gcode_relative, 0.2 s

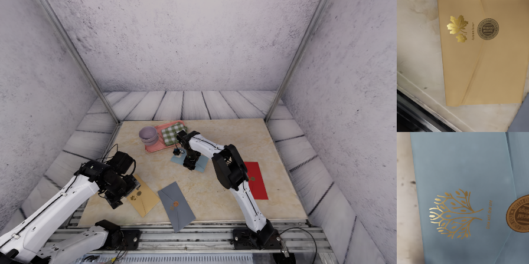R 368 -24 30, 4 -2 -100, 93 -35 5, 73. L 151 252 138, 2 -2 -100, 75 -66 3, 72. Camera -61 -59 802, 66 0 -75, 0 -100 -1

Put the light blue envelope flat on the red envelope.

T1 G91 G1 X-0.1 Y0.0 Z-5.2 A0.0 B0.0 C0.0 S73.0
T2 G91 G1 X0.0 Y0.0 Z0.0 A0.0 B0.0 C0.0 S72.8
